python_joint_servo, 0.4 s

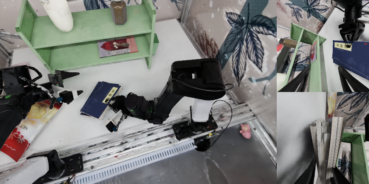R joints 68 102 23 59 18 -84, 203 43 68, 62 70 -35, 24 26 94, 29. L joints -6 62 39 -19 58 98, 252 136 209, 30 -88 -37, -58 14 -80, 73. Camera -126 7 714, 47 -15 -87, -29 -96 0
right.servo_j([1.182, 1.781, 0.400, 1.022, 0.311, -1.465])
right.gripper.move(0.029)
left.servo_j([-0.106, 1.083, 0.685, -0.335, 1.013, 1.712])
left.gripper.move(0.073)

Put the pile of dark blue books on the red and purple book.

right.servo_j([0.779, 1.548, 0.312, 1.113, -0.433, -1.543])
right.gripper.move(0.000)
left.servo_j([-0.091, 1.018, 0.530, 0.279, 1.296, 1.706])
